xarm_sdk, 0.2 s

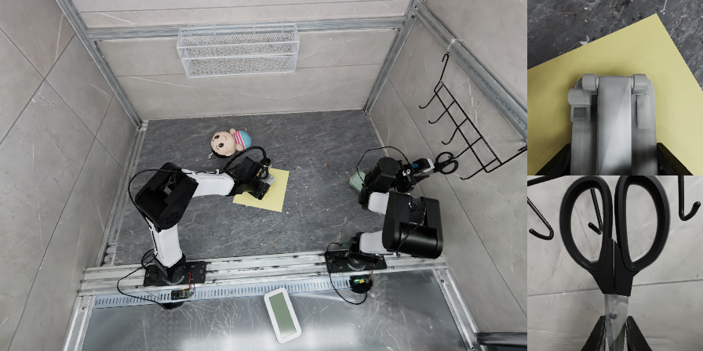R 216 -537 198, 10 -99 1, -98 -10 -19, 16. L 317 3 20, 41 -38 -83, -67 -74 0, 66. Camera -184 19 871, 54 -3 -84, -7 -100 0
right.set_servo_cartesian([216.5, -537.0, 197.7, -88.5, -79.0, -175.5])
right.set_gripper_position(152)
left.set_servo_cartesian([317.2, 2.8, 20.0, 179.7, -34.3, -42.2])
left.set_gripper_position(611)

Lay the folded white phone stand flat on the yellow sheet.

right.set_servo_cartesian([217.7, -541.4, 196.2, -89.2, -79.3, -174.7])
right.set_gripper_position(0)
left.set_servo_cartesian([317.2, 2.9, 20.2, 179.8, -34.3, -42.2])
left.set_gripper_position(221)
